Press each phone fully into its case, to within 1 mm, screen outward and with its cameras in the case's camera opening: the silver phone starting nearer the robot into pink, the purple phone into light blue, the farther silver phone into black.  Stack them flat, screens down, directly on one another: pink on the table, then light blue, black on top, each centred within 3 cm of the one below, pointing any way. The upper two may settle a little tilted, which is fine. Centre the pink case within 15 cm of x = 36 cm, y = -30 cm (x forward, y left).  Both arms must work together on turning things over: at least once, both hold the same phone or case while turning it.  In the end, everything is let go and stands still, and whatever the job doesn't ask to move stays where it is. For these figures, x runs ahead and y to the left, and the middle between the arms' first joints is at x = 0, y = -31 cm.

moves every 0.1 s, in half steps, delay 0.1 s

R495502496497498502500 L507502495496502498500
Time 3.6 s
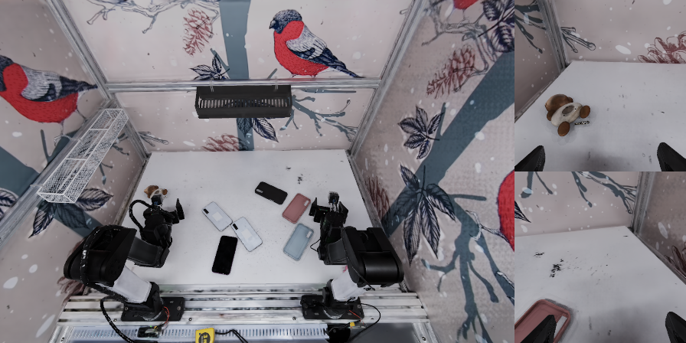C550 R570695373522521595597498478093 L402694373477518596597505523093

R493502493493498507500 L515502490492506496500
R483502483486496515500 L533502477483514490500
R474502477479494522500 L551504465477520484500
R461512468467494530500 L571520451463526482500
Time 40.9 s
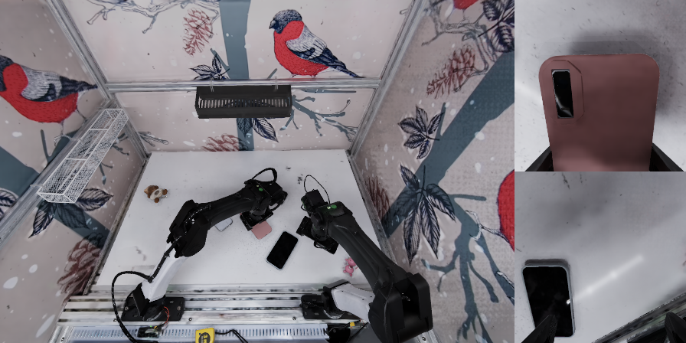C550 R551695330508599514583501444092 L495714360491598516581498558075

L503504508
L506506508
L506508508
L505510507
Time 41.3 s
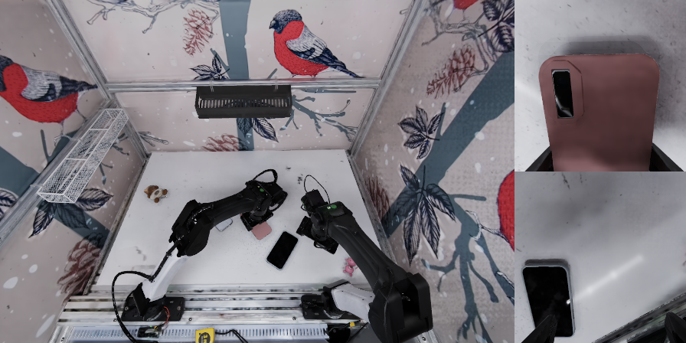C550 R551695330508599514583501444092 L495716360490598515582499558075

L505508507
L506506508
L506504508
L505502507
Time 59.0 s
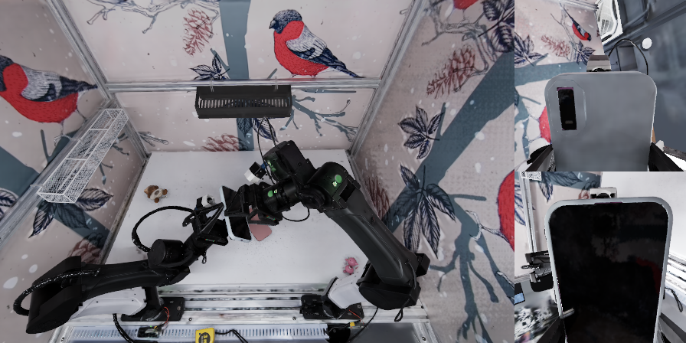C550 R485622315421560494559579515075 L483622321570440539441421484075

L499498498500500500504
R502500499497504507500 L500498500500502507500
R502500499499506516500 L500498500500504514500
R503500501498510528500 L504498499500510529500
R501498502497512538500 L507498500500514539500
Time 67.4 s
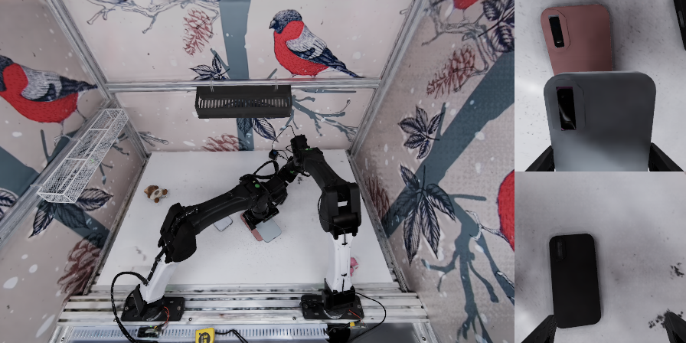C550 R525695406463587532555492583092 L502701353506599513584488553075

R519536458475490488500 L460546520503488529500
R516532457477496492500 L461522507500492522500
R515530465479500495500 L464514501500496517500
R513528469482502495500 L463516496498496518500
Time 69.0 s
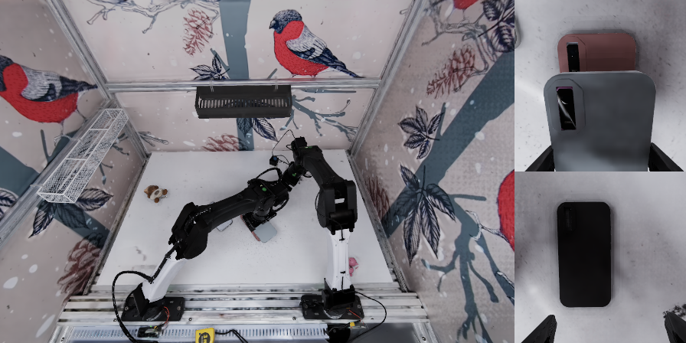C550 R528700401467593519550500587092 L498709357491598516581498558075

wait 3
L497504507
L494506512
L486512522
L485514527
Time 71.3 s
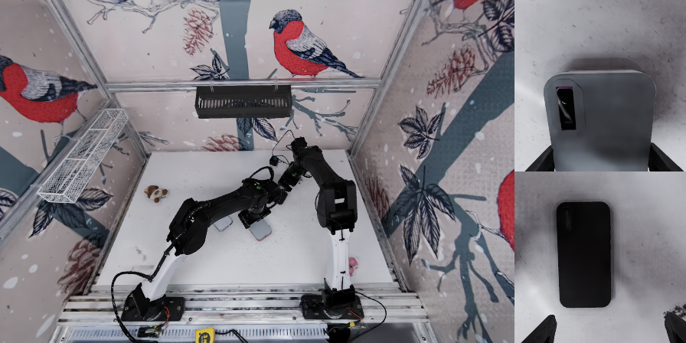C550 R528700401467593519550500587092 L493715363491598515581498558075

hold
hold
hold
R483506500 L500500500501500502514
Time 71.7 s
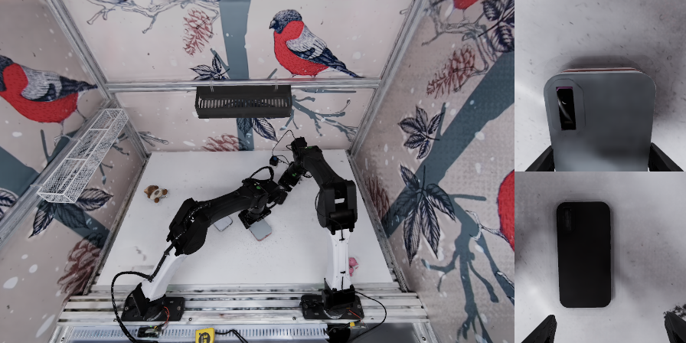C550 R528700401467593519550500587092 L493715363492599515581498558075

R467514501 L500500500501500502512
R441532502500502500500 L500500500501500502509
R415546503500504500500
R422560503
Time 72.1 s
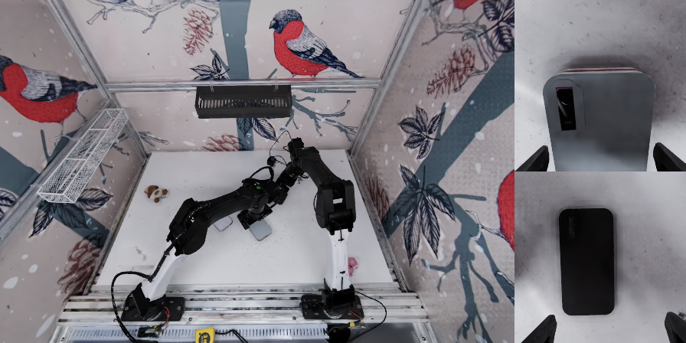C550 R523701401467592520550499587092 L493715363492599515581498558086

R443566505
R477554509500506500500 L500490500
R494538512501506502500 L500482500
R499522513 L490464500
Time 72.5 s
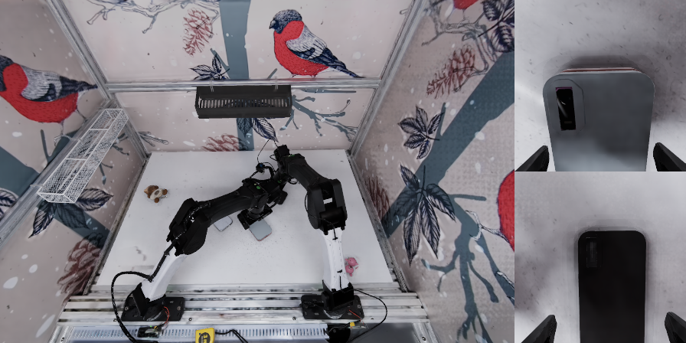C550 R514710399468593518550500587092 L493715363492599515581497558086

R499514513 L481450496
R501512509 L443446488499500503506
R501514504 L412436485502500499506
R501514504 L368434482
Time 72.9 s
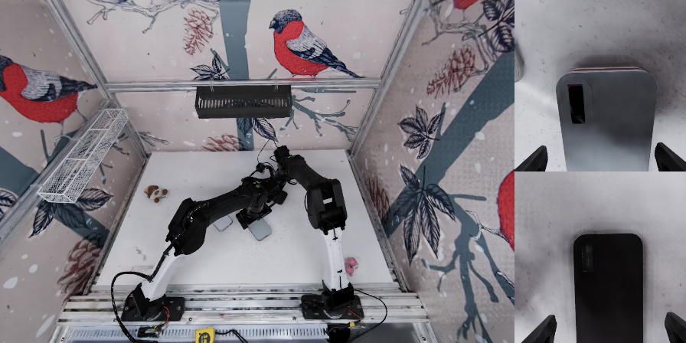C550 R513710400467592520551499586092 L489713361490599513582501558090

R502514503 L351434489507500493500
R501512502 L345446490509502492500
R501506502 L348458491509504492500
L350466487507506493500
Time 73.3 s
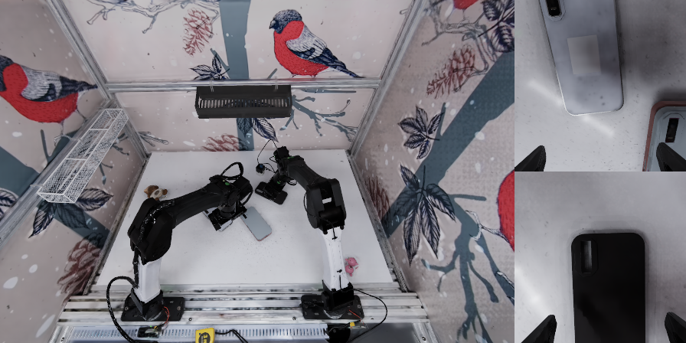C550 R513712400467592519551500586092 L463705357488599512580502561091

L352468486507508493500
L352470483507510493500
L350470480507510493500
L357474480505512494500
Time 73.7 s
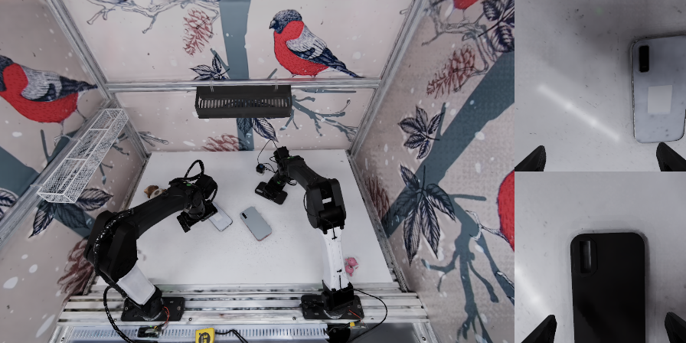C550 R513712401467592520551500586092 L435701354489599513578501563092

L365476481504514495500
L402482485504516495500
L432488486502516496500
L472494491502516496500
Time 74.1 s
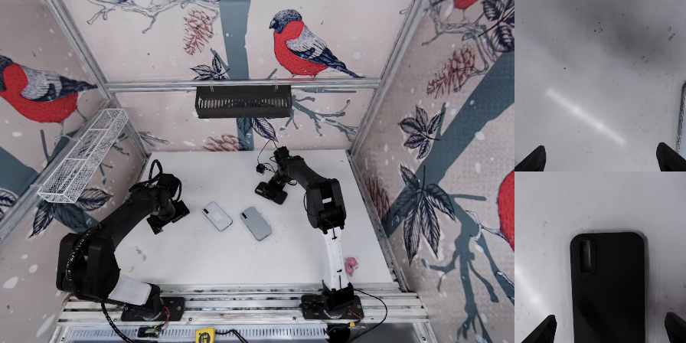C550 R513712401467592520551500586092 L412698351489598514577500564092

L493496493502514496500
L503496493502510496500
L504496495504506495500
L504496495504502495500
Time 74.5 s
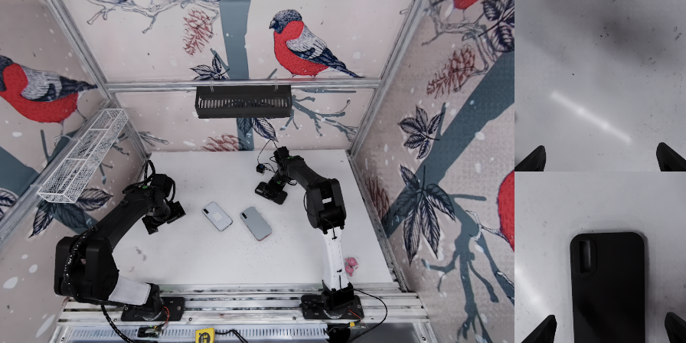C550 R513712401467592520551500586092 L410698350490599513581500559092

L502496496504502495500
L502496499
hold
hold
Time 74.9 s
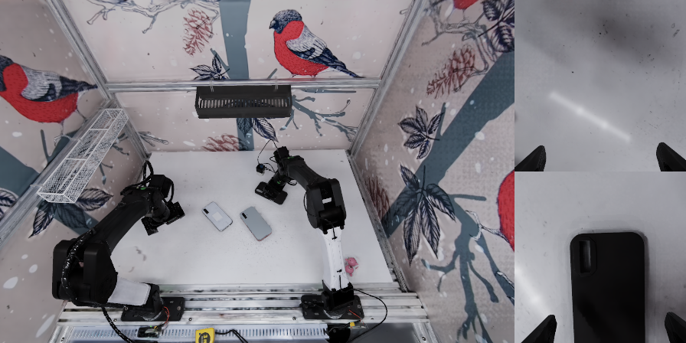C550 R513712401467592520551500586092 L410697350492599514581498558092

hold
hold
hold
hold
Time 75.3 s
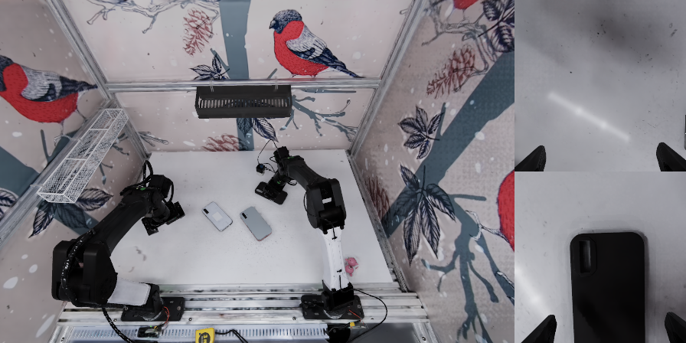C550 R513712401467592520551500586092 L410697350493599515582497558092

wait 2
R501502502
R501506502
R503514501
R503522501
R503530501
R504536495
R503534493
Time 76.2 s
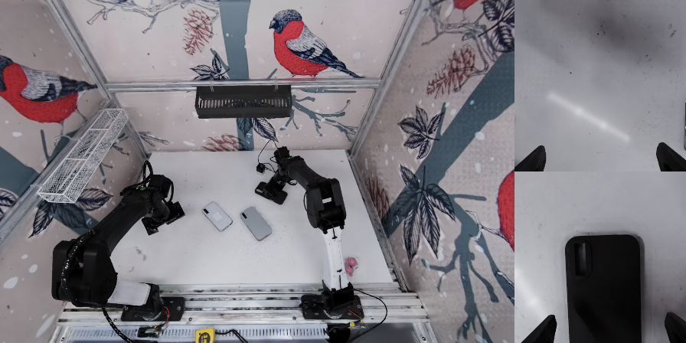C550 R514713402467592521552499586092 L410697350493599515582497558092

R503532493
R503530493
R502528492
R503528491
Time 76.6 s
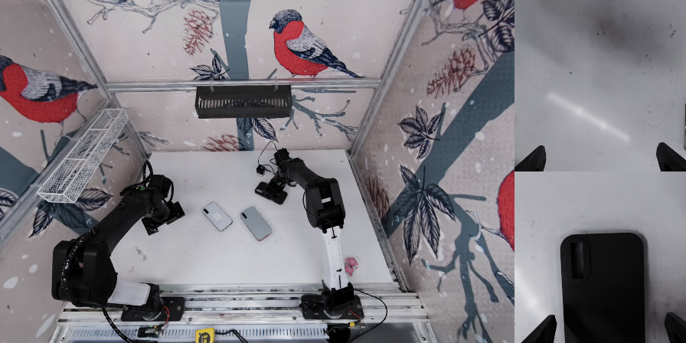C550 R514716402467592521552499586092 L410697350493599515582497558092

R502526492
R502522492
R503520491
R503518491
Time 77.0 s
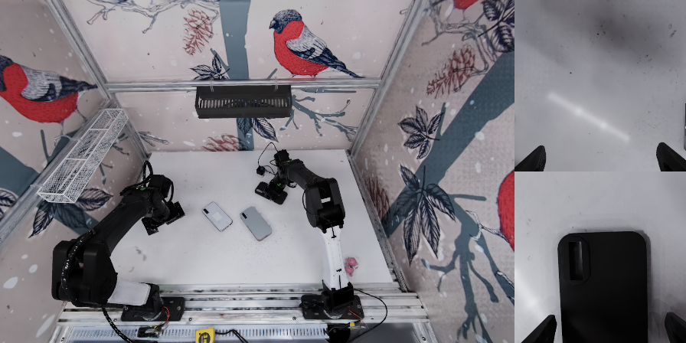C550 R514717402467592521552499586092 L410697350493599515582497558092

R503518491
R503518491
R503518491
R503516491
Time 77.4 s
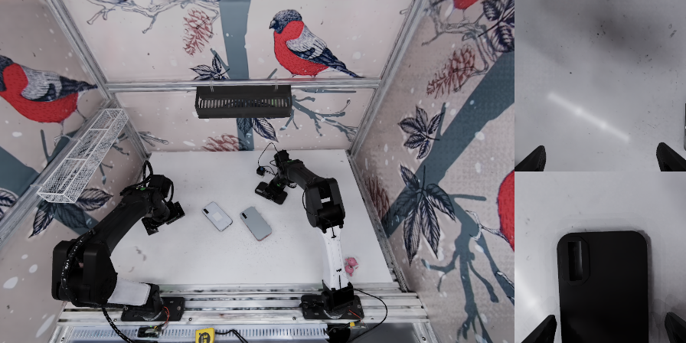C550 R514718402467592521552499586092 L410697350493599515582497558092

R501508494
hold
hold
hold
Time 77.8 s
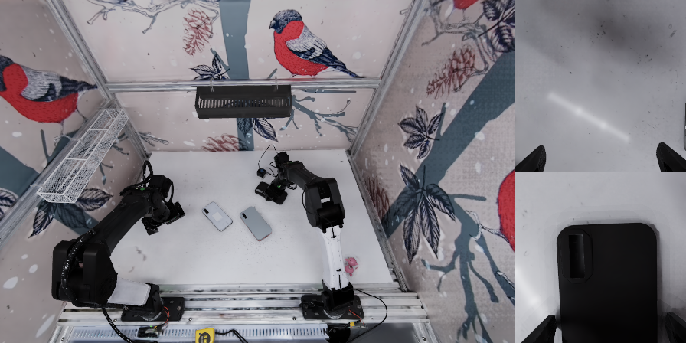C550 R514719401467592520552500586092 L410697350493599515582497558092

R500498500500500500494
R500498500500500500494
R499500498500500500488
R499500498500500500488
R500498500500500500488
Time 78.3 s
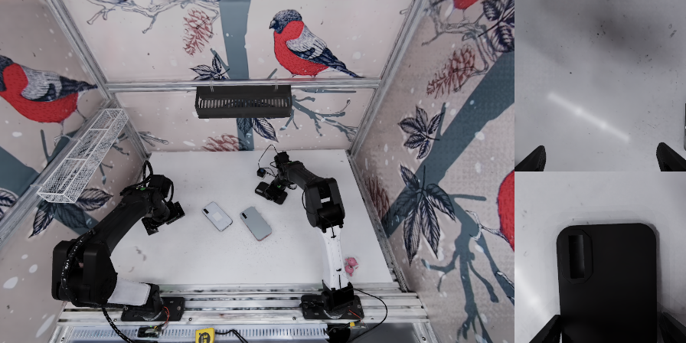C550 R514719401467592520552500586080 L410697350493599515582497558092

R500498500500500500488
R500498500500500500488
R500498500500500500494
R500498500500500500494
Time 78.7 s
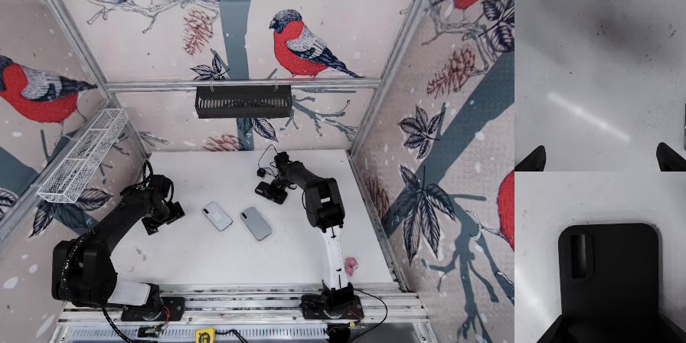C550 R514719401467592520552500586074 L410697350493599515582497558092

R500498500500500500494
R500498500500500500504
R499490498
R500480500
R496458498
R495434496
R473420482502504499500
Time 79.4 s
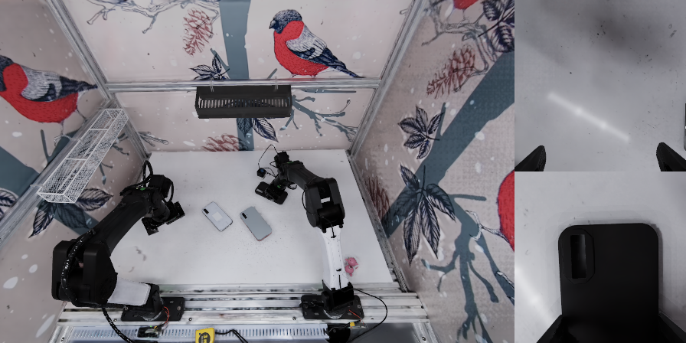C550 R514719400468593519552501586075 L410697350493599515582497558092

R451414468503506501500
R415424440504512502500
R383434418505516504500
R368454404504520502500
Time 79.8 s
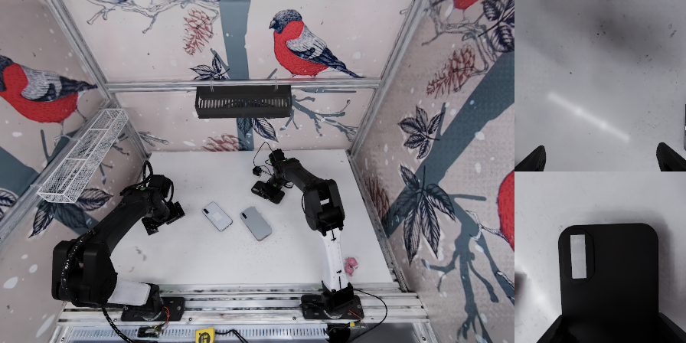C550 R507712395469593518553502585075 L410697350493599515582497558092

R365464411507526503500
R369468420508530504500
R374464427509534506500
R375462431510534508500
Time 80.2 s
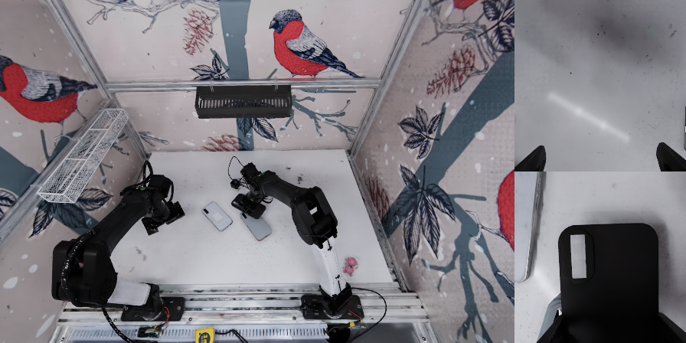C550 R485712376472595517557502582075 L410697350493599515582497558092

R376460433511534509500
R391466451511532509500
R401472473511530509500
R435484504510524508500
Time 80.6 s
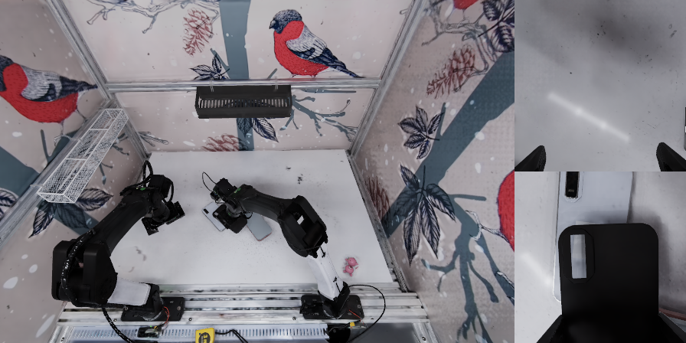C550 R465710362473594520564502577075 L410697350493599515582497558092

R461500515507520503500
R486502519506514501500
R489492520507510503500
R491484516507508503500
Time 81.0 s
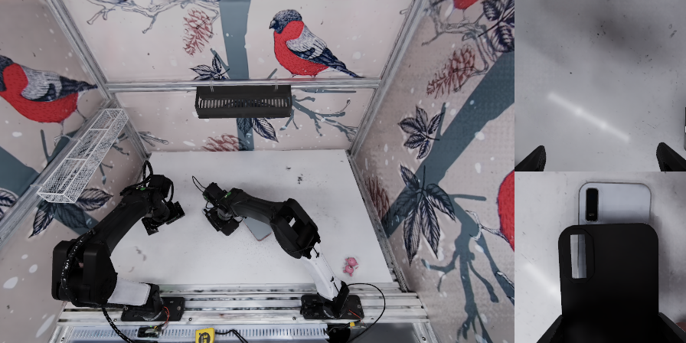C550 R460712361474594523569501573075 L410697350493599515582497558092

R490482514507506503500
R490482514507506503500
R490486514507504503500
R494490512504504502500
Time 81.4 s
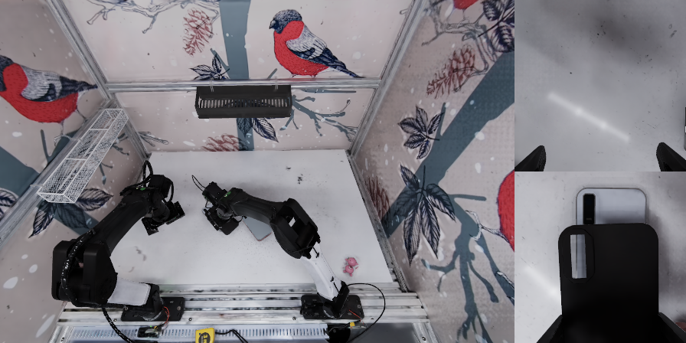C550 R459710362474593525570501572075 L410697350493599515582497558092

R497494507
R498498504
hold
hold
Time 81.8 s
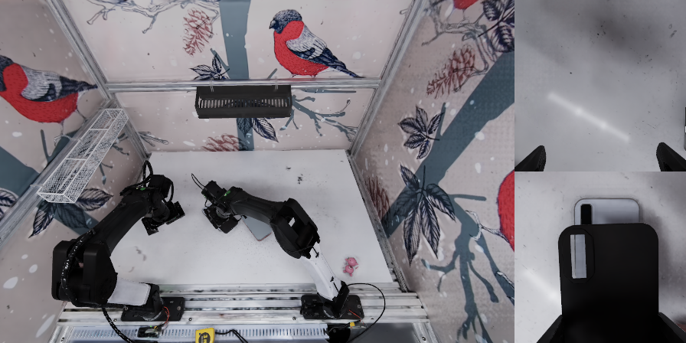C550 R459709363473593526571500570075 L410697350493599515582497558092

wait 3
R493502505
R488506511
R477512523500502500500
R474518530500504500500
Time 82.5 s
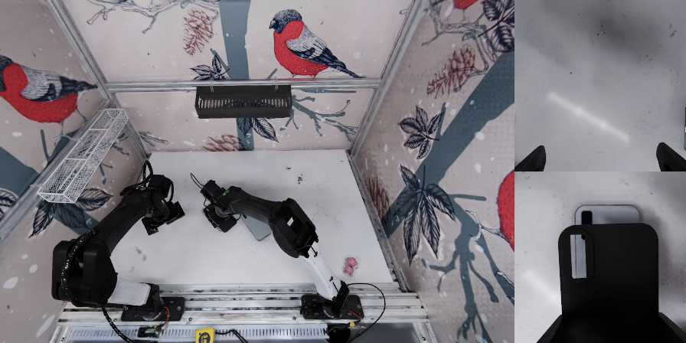C550 R457710365473592527571500570075 L410697350493599515582497558092

R478516525
R485518517
R491516516499504498500
R491512516
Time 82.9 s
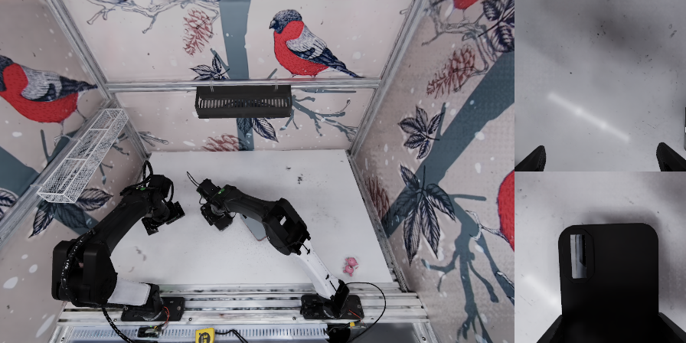C550 R452713369473592527572501570075 L410697350493599515582497558092

R498516511
R503518505
R505516504
R505516504
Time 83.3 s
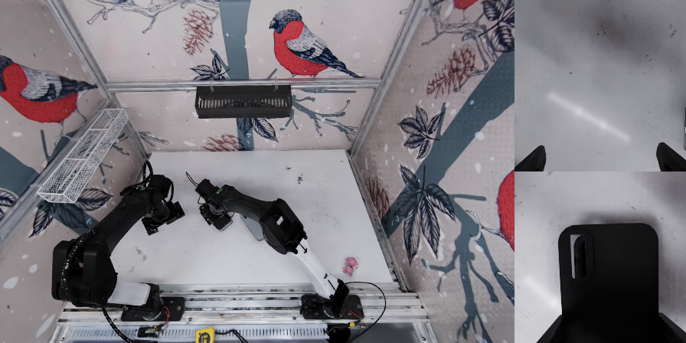C550 R451714370473592527572501569075 L410697350493599515582497558092

R505520504
R505522504
R505522504
R507522503
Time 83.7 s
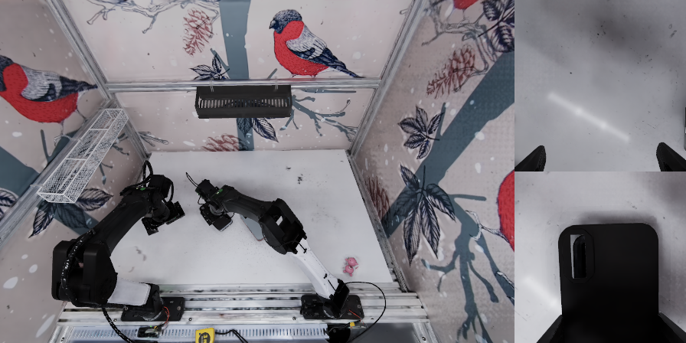C550 R451715370473592527572501569075 L410697350493599515582497558092

R507524503
R507522503
R507520503
R508518502
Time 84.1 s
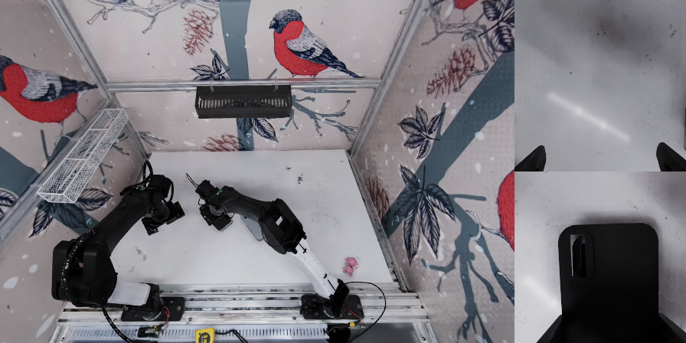C550 R450716370473592528572501569075 L410697350493599515582497558092

R508516502
R507512500
R503506501
hold
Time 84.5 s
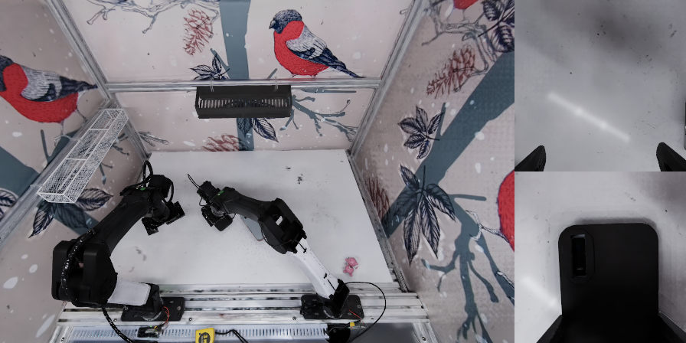C550 R452718370474593527573500568075 L410697350493599515582497558092

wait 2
R499502498
R500504500
R502508499499500498500
R503514498
R512528492494500495500
R517542486492500491500
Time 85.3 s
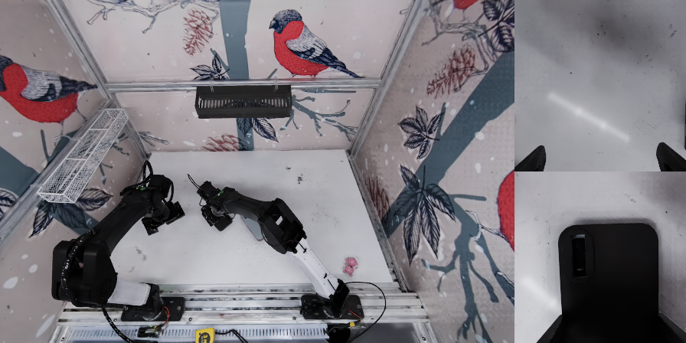C550 R452718371474592528573500568075 L410697350493599515582497558092

R525556480488500486500
R532568476486500483500
R533566474485500481500
R536572471482500481500
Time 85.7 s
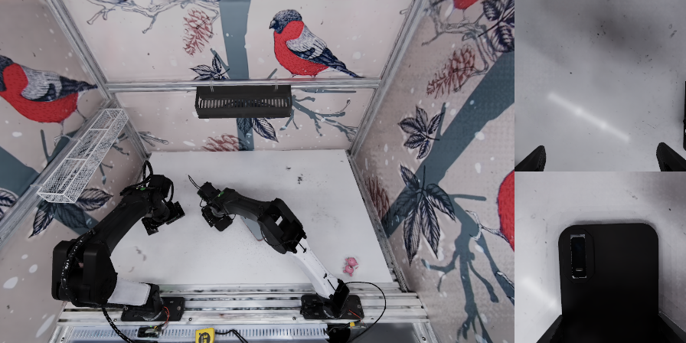C550 R452720370474592528573500568075 L410697350493599515582497558092

R540580467481500479500
R544586465479500476500
R545590464479500476500
R547592463477500474500
R549596461477500474500
R552602459476500473500
R553606456475500471500
R554610455474500469500
R554610455474500469500
R554608455474500469500
R554608455474500469500
R554608455474500469500
R554608455474500469500
R554608455474500469500
R554608455474500469500
R554608455474500469500
R550596460476500473500
R544586465479500476500
R532560476486500483500
R519534485490500490500
R512504492495500493500
R503474498499500498500
R503444498
R504414499
R520400494500502500500
R535396488
